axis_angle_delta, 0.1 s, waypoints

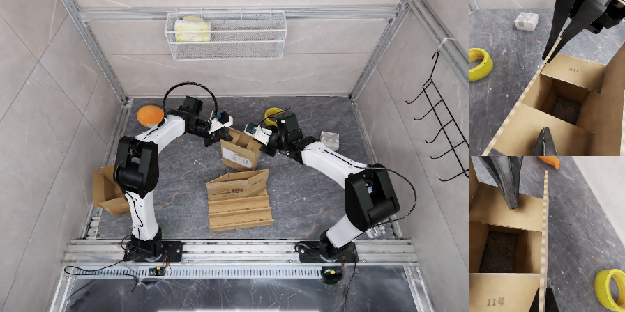R 383 -66 153, 52 58 -63, 85 -39 36, 4. L 390 41 150, -1 -87 -50, -100 1 1, 0. Camera -150 13 922, 51 1 -86, 0 -100 -1

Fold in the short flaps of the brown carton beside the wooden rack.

right position: -0.3 0.2 2.0; rotation: 0.45 -0.84 0.30 1.7; gripper: 3.6
left position: -0.5 4.9 5.1; rotation: 0.55 0.82 0.15 0.8; gripper: 0.1
